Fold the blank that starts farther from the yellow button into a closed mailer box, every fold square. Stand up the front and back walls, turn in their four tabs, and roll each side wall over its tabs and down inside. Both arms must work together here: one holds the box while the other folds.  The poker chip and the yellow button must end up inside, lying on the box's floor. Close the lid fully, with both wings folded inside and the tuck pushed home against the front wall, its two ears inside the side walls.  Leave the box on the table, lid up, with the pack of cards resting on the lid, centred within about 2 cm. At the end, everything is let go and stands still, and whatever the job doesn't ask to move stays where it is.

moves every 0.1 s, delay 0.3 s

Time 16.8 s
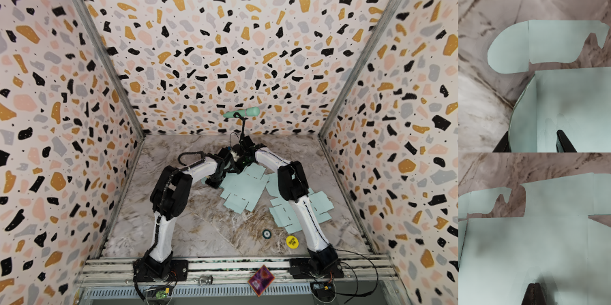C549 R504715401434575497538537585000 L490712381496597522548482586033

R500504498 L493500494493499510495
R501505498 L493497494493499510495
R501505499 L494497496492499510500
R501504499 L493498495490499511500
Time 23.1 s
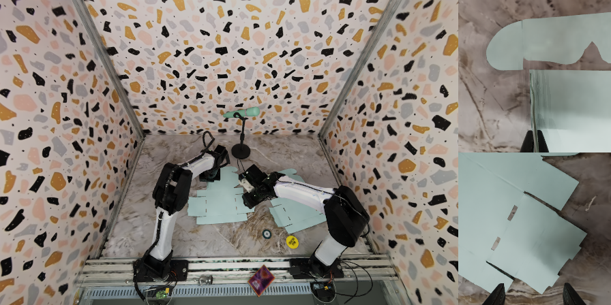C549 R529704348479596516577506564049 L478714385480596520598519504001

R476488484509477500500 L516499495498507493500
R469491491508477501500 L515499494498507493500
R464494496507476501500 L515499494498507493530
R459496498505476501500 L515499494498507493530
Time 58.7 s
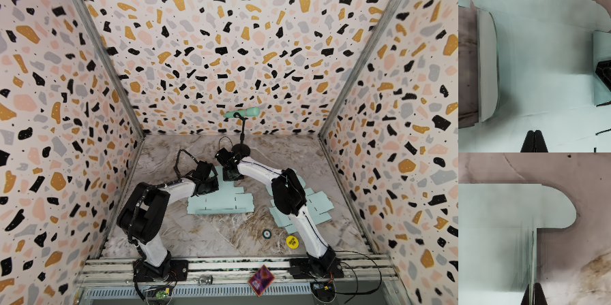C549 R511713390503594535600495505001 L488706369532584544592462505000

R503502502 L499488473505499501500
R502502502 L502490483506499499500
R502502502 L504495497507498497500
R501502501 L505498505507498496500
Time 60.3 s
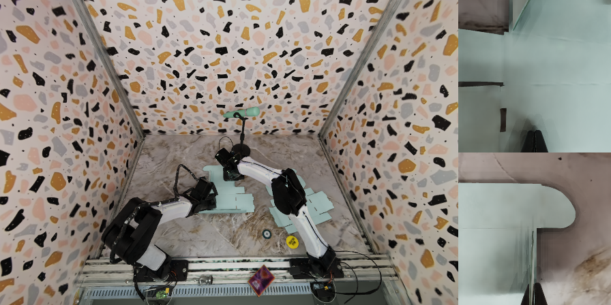C549 R512713390505593536600493503001 L484715355526585546595468505000

R499502500 L501495500500500499500
R499502500 L502490501501501497500
R499502500 L505491504501501497500
R499502500 L508492506501501497500
L510495505501501497500
R499502500 L509497506501501497500
R499502500 L507499504501501497500
L506502501501501497500
L505503500501501497500
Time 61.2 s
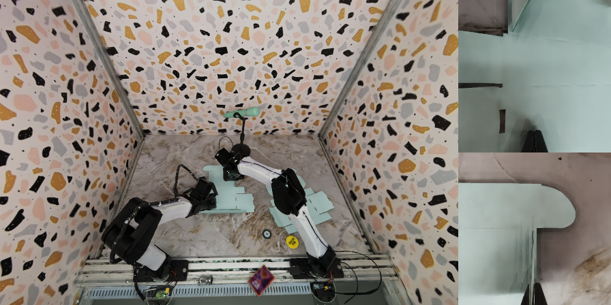C549 R512713390505593536600493503001 L484715355526585545595468505000

L503505497501501497500
L502507495500501497500
L500509493
L500510492
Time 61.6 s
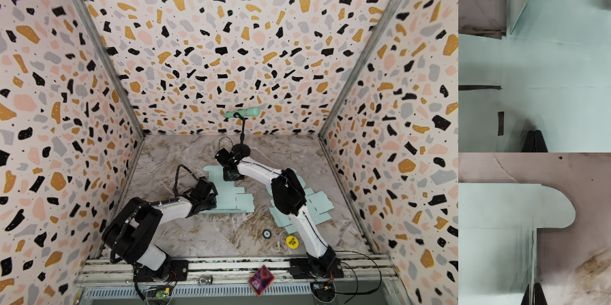C549 R512713390506593536600493503001 L485715355527584547594468505000

L500510492
L500510492497501499500
L500510492496501500500
L500510492496501500500
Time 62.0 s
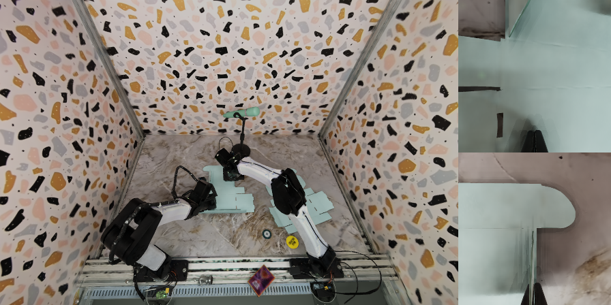C549 R512713390506593536600493503001 L485715356528582549594466503000

L500510492496501500500
L499510492496501500500
L500510492496501500500
L500509492496501500500
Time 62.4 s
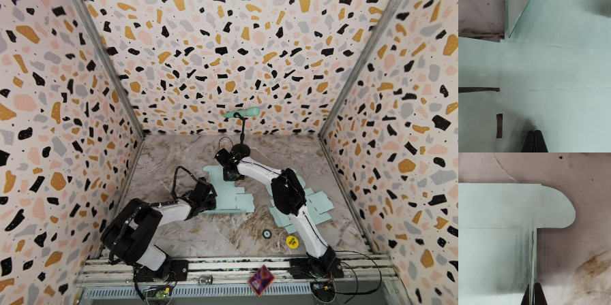C549 R512713390506593536600493503001 L485715356529582550594465503000

R499494499 L499510492495501500500
R499489499 L499510491495501500500
R499483496 L499510491495501500500
R499477493 L500510491495501500500
R500474488 L499510492495501500500
R500471484 L499510491495501500500
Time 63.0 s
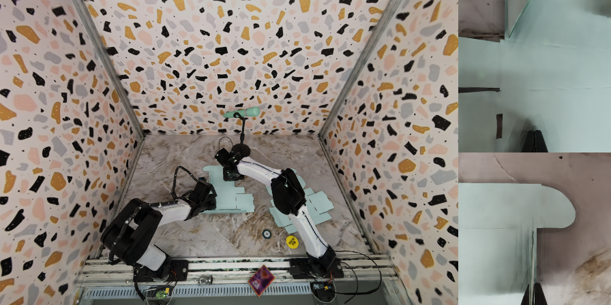C549 R512713390506593536600493503001 L485715356529582550594465503000

R500470480 L500510491495501500500
R500469476 L500510491495501500500
R500471474 L499510492495501500500
R500476474 L499510492495501500500
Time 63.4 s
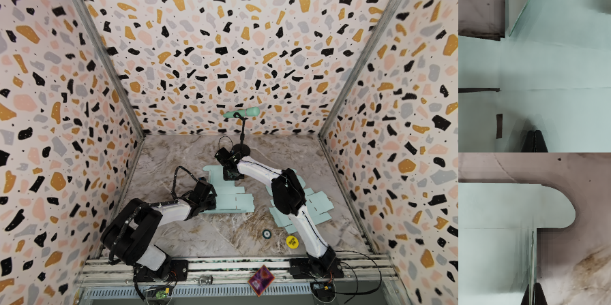C549 R512710389506593536600492503001 L485715356529582550594465503000

R501482475 L499510492495501500500
R501485475 L500510491495501500500
R500488477 L500510491495501500500
R500490478 L500510491495501500500
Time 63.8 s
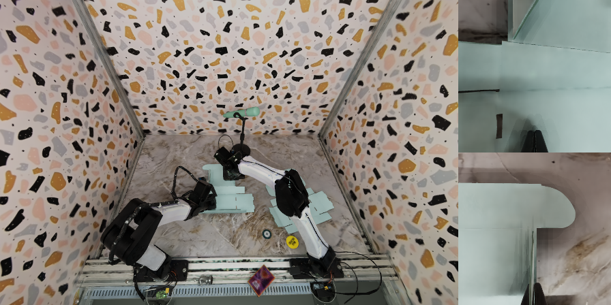C549 R512706386506592538600492503001 L485715356529582550594465503000

R500492478 L499510491495501500500
R500492479 L499510492495501500500
R500493480 L499510492495501500500
R500494481 L500510491495501500500
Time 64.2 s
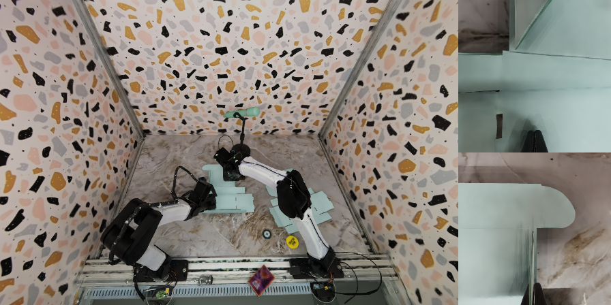C549 R512705385506592539600493503001 L485715356529582550594465503000

R500494482 L500510491495501500500
R500494482 L500510491495501500500
R500494482 L499510492495501500500
R500495484 L499510491495501500500
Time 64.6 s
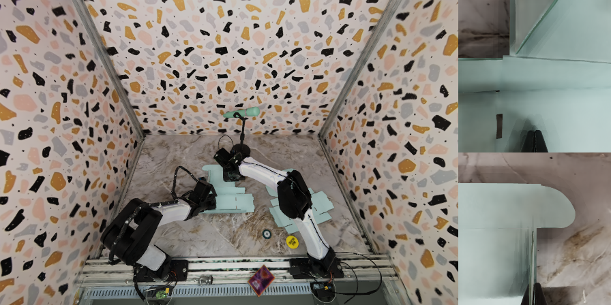C549 R512704385506592539600492502001 L485715356529582550594465503000

R500497489 L500510491495501500500
R500498496 L500510491495501500500
R500497502 L499510492495501500500
R500496505 L499510491495501500500
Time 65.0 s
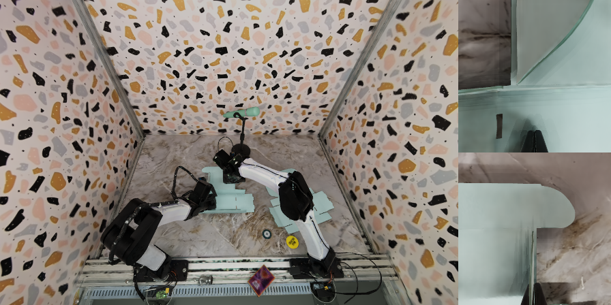C549 R513704380507593536600492503001 L485715356529582550594465503000

R500496505 L500510491495501500500
R500496505 L500510491495501500500
R500496505 L499510491495501500500
R500496505 L499510491495501500500
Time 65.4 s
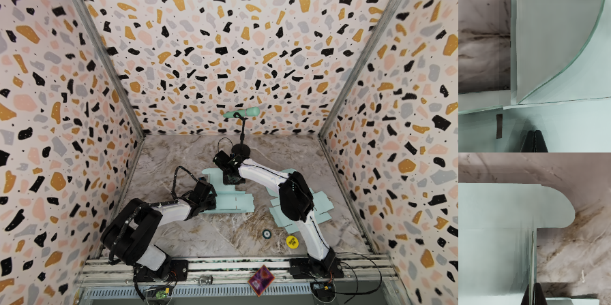C549 R513704379507593535600492503001 L485715356529582550594465503000

R500496505 L499510492495501500500
R499496504 L499510491495501500500
R499496504 L500510491495501500500
R499496504 L500510491495501500500
R499496504 L499510491495501500500
R498497503 L499510491495501500500
R498497503 L499510491495501500500
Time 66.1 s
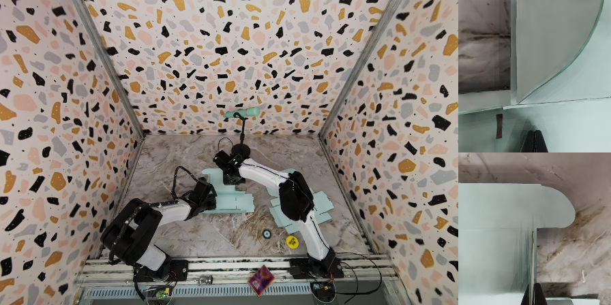C549 R513704379506594535600492503001 L485715356529582550594465503000

R499497503 L499510491495501500500
R499497502 L499510491495501500500
R499497502 L499510491495501500500
R499497502 L499510491495501500500
R500498502 L499510491495501500500
R499498502 L499510491495501500500
R500498502501501501526 L499510491495501500500
R500498502501501501526 L499510491495501500500
R501499501501501500517 L499510491495501500500
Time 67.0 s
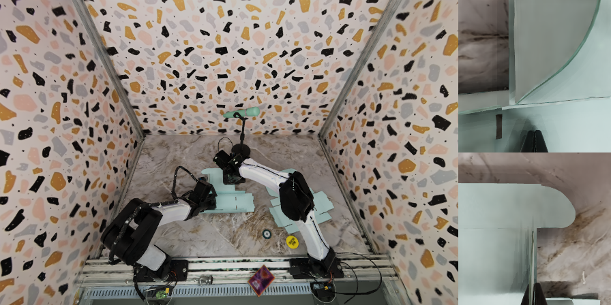C549 R512704379506593535600493504001 L485715356529582550594465503000

R504505496498501498500 L499510491495501500500
R506510495497501496500 L499510491495501500500
R506510495497501496500 L499510491495501500500
R506499496496500498500 L499510491495501500500
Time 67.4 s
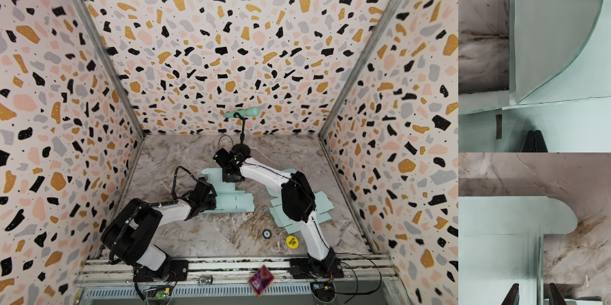C549 R510700381502592539600497503025 L485715356529582550594465503000

R507487497495500500500 L499510491495501500500
R505475498495500503500 L499510491495501500500
R504468499495500505500 L499510491495501500500
R510473504494500511500 L499510491495501500500
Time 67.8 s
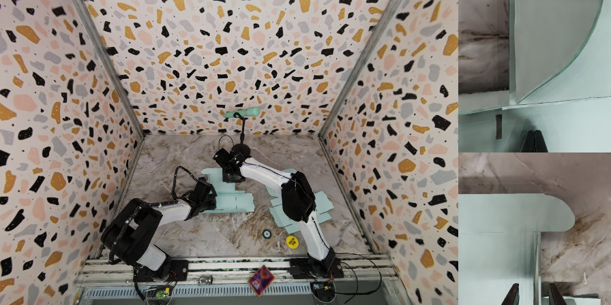C549 R511699380503593537600496503025 L485715356529582550594465503000

R515478509494499518500 L499510491495501500500
R518488512495498522500 L499510491495501500500
R517497515497497525500 L499510491495501500500
R509503517499496527530 L499510491495501500500
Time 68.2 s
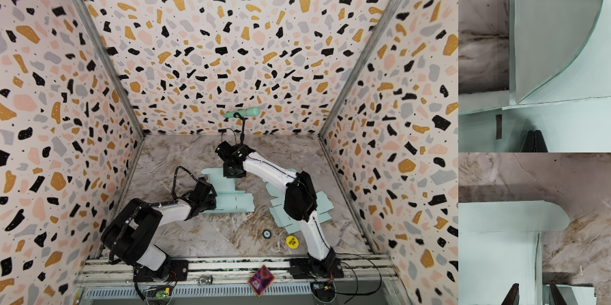C549 R512691382494594534600506501025 L485715356529582550594465503000

R502505518501495529530 L499510491495501500500
R499502520502494530516 L499510491495501500500
R499497522504494531500 L499510491495501500500
R495496519507495527500 L499510491495501500500
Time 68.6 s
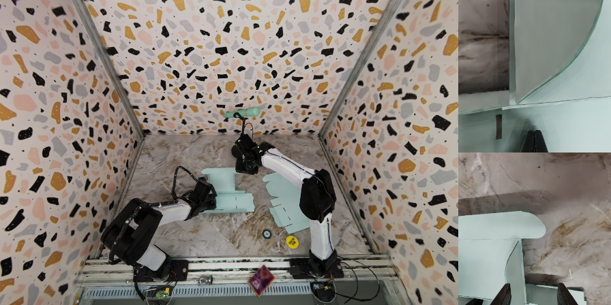C549 R522692386475592529596527496054 L485715356529582550594465503000

R491498514509495523500 L499510491495501500500
R487500509511496519500 L499510491495501500500
R487500509512497518500 L499510491495501500500
R489500510512498518500 L499510491495501500500
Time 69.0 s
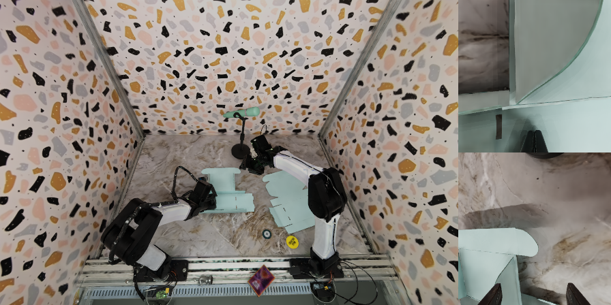C549 R526696391454583531587550496054 L485715356529582550594465503000

R492498513512499518500 L499510491495501500500
R495497515513500518500 L499510491495501500500
R495496514513500517500 L499510491495501500500
R494492511511499514500 L499510491495501500500
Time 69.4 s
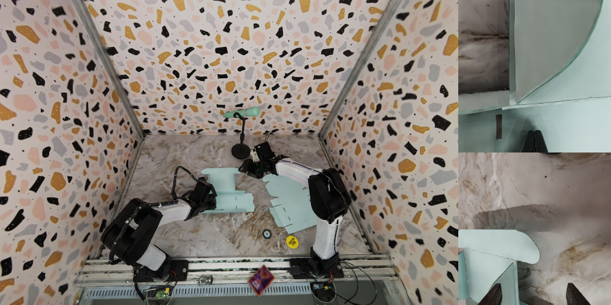C549 R524701391444575535580560499054 L485715356529582550594465503000

R493491511511499513500 L499510491495501500500
R494493510510499512500 L499510491495501500500
R497498508509499512500 L499510491495501500500
R498501507508499511500 L499510491495501500500
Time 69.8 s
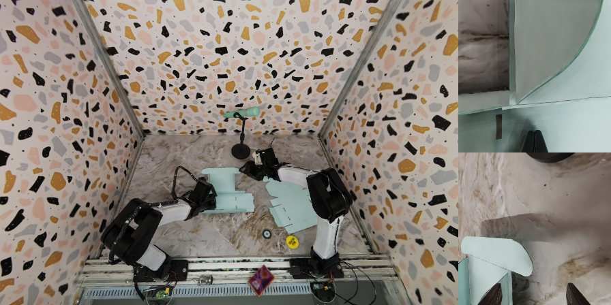C549 R524702393438567541574567501054 L485715356529582550594465503000

R498503507508499511500 L499510491495501500500
R498506507508499511500 L499510491495501500500
R498508505506499509500 L499510491495501500500
R498508503504499506500 L499510491495501500500
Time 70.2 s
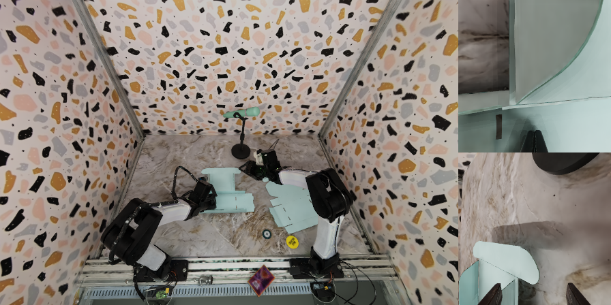C549 R524702395434559546568573504054 L485715356529582550594465503000

R498505502503498504500 L499510491495501500500
R498504502503498503500 L499510491495501500500
R499506500502498502500 L499510491495501500500
R499507500501498502500 L499510491495501500500
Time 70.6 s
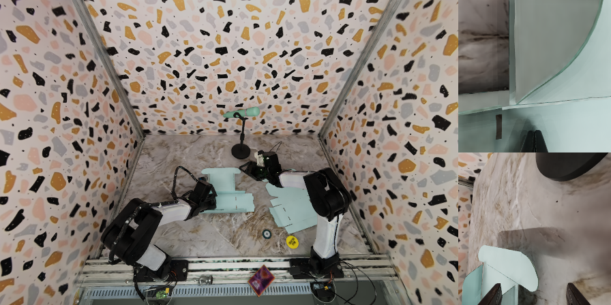C549 R524703396431554548564576506054 L485715356529582550594465503000

R500507499 L499510491495501500500
R500505499 L499510491495501500500
L499510491495501500500
L499510491495501500500
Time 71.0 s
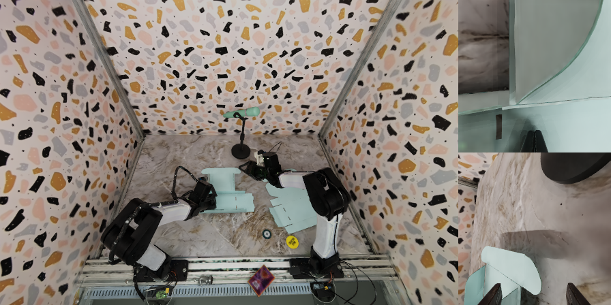C549 R523704396430552548563577507054 L485715356529582550594465503000

L499510491495501500500
L499510491495501500500
L499510491495501500500
L499510491495501500500
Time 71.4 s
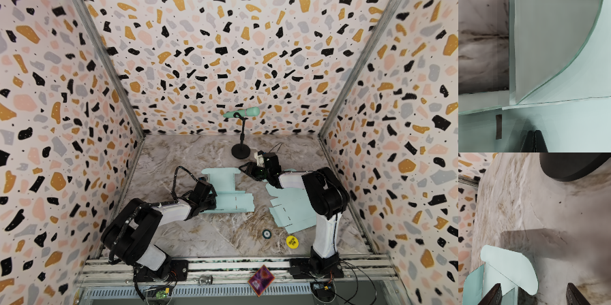C549 R523704396429552548562578508054 L485715356529582550594465503000

R503502503496501500500 L499510491495501500500
R505502505491502500500 L499510491495501500500
R497503505492502500500 L499510491495501500500
R487501504494502500500 L499510491495501500500
R479500501496501500500 L499510491495501500500
R477500500497501499500 L499510491495501500500
R480499501 L499510491495501500500
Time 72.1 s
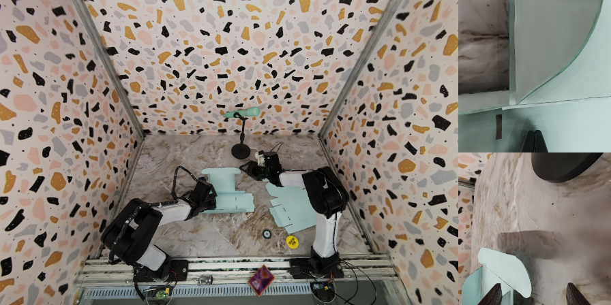C549 R524705397430554547562578503054 L485715356529582550594465503000

R486498503 L499510491495501500500
R491499504499503499500 L499510491495501500500
R494498505 L499510491495501500500
R495498504 L499510491495501500500
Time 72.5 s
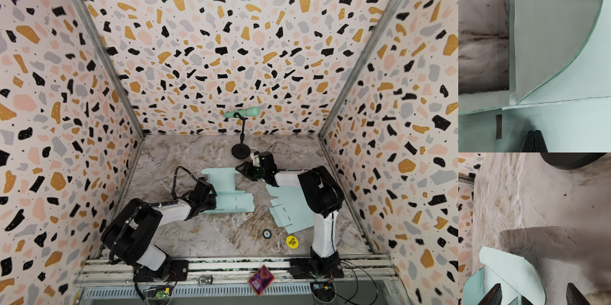C549 R518706396429555544562579503054 L485715356529582550594465503000

R495495504500502499481 L499510491495501500500
R495493504500502499481 L499510491495501500500
R495493504500501499469 L499510491495501500500
R495493504501501499479 L499510491495501500500
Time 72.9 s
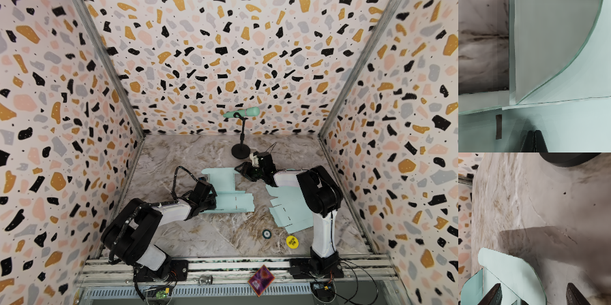C549 R518707396430555545562578501046 L485715356529582550594465503000

R495494504501501500489 L499510491495501500500
R496494503 L499510491495501500500
R496494503 L499510491495501500500
R496495503 L499510491495501500500
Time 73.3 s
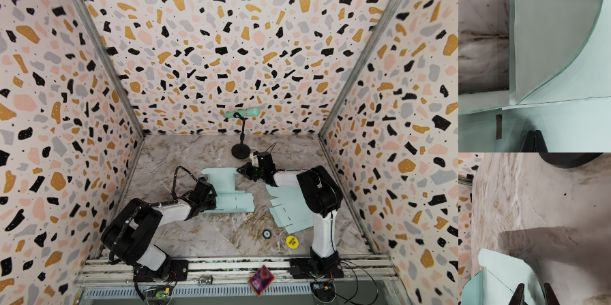C549 R518706396430555545562578501016 L485715356529582550594465503000

R497496503500501499484 L499510491495501500500
R499498501500501499484 L499510491495501500500
L499510491495501500500
L499510490495501500500
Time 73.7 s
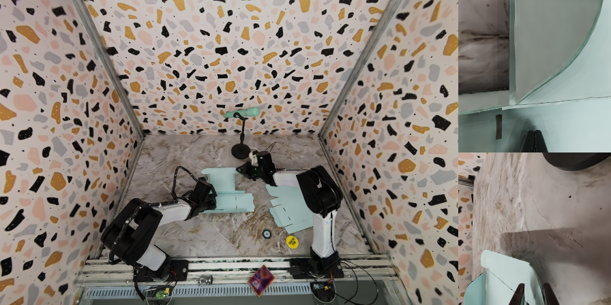C549 R517705397430555546562578501002 L485715356529582550594465503000

L499510490495501500500
L499510491495501500500
R501500499499500497500 L499510490495501500500
R501500499498500493500 L499510490495501500500
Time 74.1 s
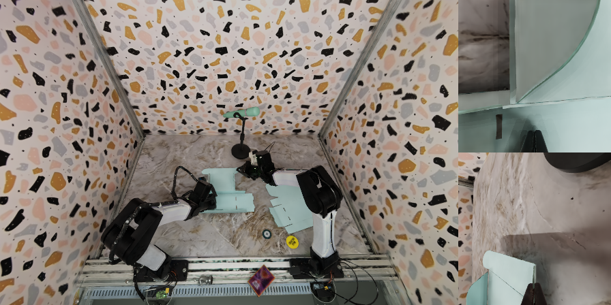C549 R517705397430555546563578501001 L485715356529582550594465503000

R500499499498500490500 L499510491495501500500
R501498500498499489500 L499510490495501500500
R501498500498499488500 L499510490495501500500
R501497500498499488500 L499510490495501501500
R501498500499499487500 L499510490495501500500
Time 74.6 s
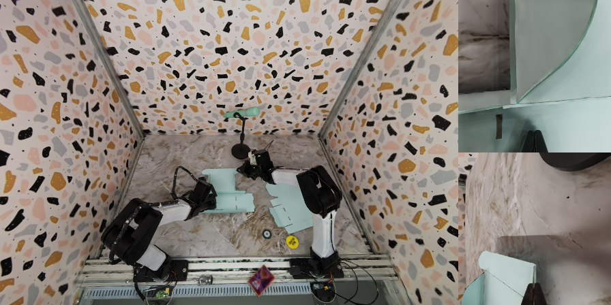C549 R516705397436563544569572499000 L485715356529581550594465503000

R502499500499499487500 L499510490495501500500
R502500500499499487500 L499510490495501501500
R502502500498499487500 L499510490495501501500
R502504500497499487500 L499510490495501500500
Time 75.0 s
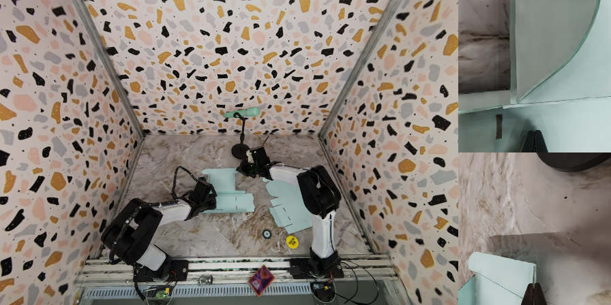C549 R516704397442570543576564498000 L485715356529581550594465503000

R502506499497498487500 L499510490495501500500
R502507499497498484500 L499510490495501501500
R502507499496497480500 L499510490495501501500
R502507499495497477500 L499510490495501500500
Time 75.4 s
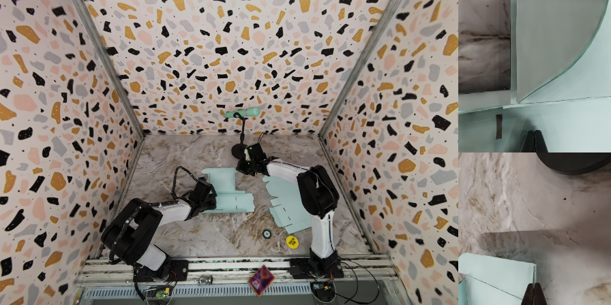C549 R516703398450577541583555498000 L485715356529581550594465503000

R503507499495496476500 L499510490495501500500
R505507497495497479500 L499510490495501501500
R506508496495497482500 L499510490494501501500
R507508496496498484500 L499510490494501501500
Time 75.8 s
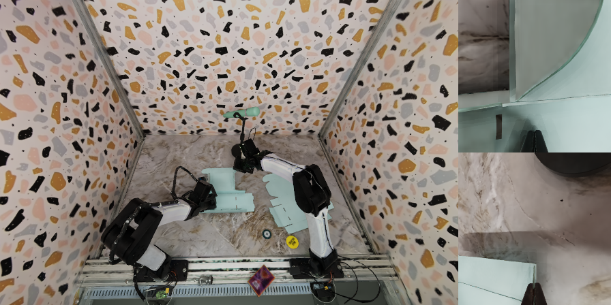C549 R514703399467587537594535500000 L485715356529581551594465503000

R507508496496498485500 L499510490494501501500
R507509496495498485500 L499510490494501501500
R508509496495498485500 L499510490494501501500
R508509495495498485500 L499510490494501501500
